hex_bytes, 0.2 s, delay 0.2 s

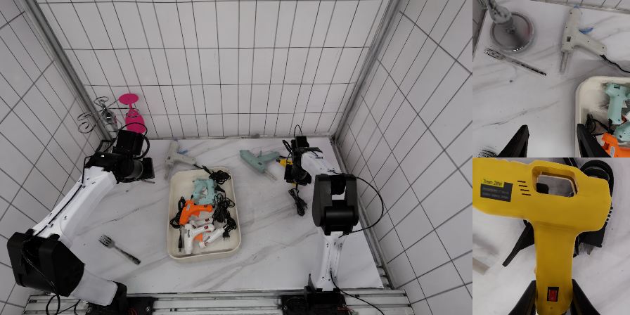R 243 847 588, 6 97 25, 97 -1 -22, 33. L -327 677 513, -10 83 55, 98 0 18, 51. Camera 891, 0 76 65, 100 1 0

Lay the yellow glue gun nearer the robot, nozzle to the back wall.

7C18E17EB78F7F79C5FFF800800800800800800728
